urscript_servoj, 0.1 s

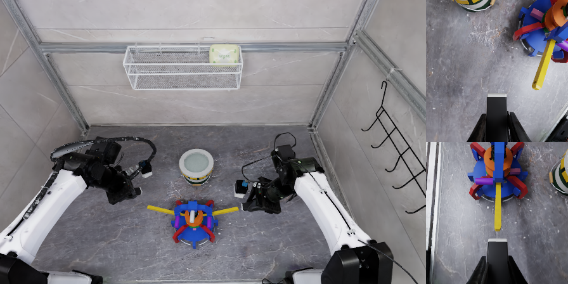R joints 10 77 66 -71 -31 -78, 226 -181 174, 3 53 -85, 100 -3 1, 21. L joints -14 79 74 -69 11 47, 270 205 187, 22 -27 -94, -88 -47 -7, 21. Camera -120 -51 885, 65 -1 -76, -2 -100 0
servoj([0.1659, 1.3450, 1.1541, -1.2370, -0.5479, -1.3571]) # right
rq_move(194) # right
servoj([-0.2487, 1.3731, 1.2931, -1.1966, 0.1989, 0.8181]) # left
rq_move(194) # left

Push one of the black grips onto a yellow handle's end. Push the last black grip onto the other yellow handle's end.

rq_move(223) # right
servoj([-0.2292, 1.3967, 1.4190, -1.3796, 0.2557, 1.1104]) # left
rq_move(226) # left
